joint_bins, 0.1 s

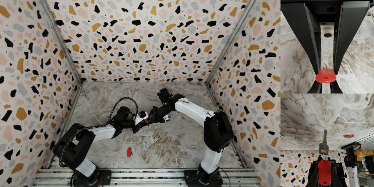R joints 30 106 82 -51 -43 112, 281 -10 131, -18 67 -72, -97 -24 2, 21. L joints -33 91 37 21 38 21, 277 9 113, 24 -88 -42, -97 -26 0, 14. Camera -121 57 875, 64 -1 -76, 0 -100 2

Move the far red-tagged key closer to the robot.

128 128 128 128 128 128 37 128 128 128 128 128 128 36
